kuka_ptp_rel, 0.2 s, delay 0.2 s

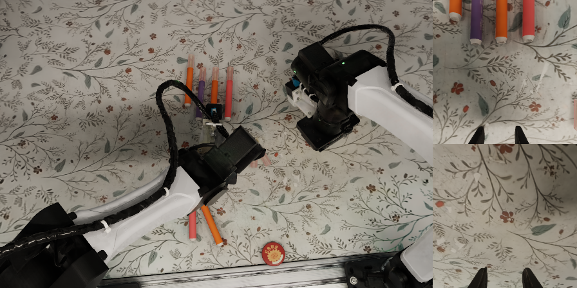R joints 23 105 74 -65 1 -4, 279 -186 73, -10 -6 -99, 46 -89 0, 30. L joints -54 101 60 -30 -22 -41, 270 42 57, 47 -3 -88, -15 -99 -5, 29. Camera 50 46 849, 30 -2 -96, -9 -100 -1

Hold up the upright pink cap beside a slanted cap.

R: PTP_REL {A1 3.69, A2 4.28, A3 4.19, A4 0.23, A5 -0.49, A6 3.58}
R: GRIP(28.5)
L: PTP_REL {A1 -8.40, A2 -5.35, A3 -5.14, A4 -5.08, A5 -2.47, A6 -10.06}
L: GRIP(29.6)
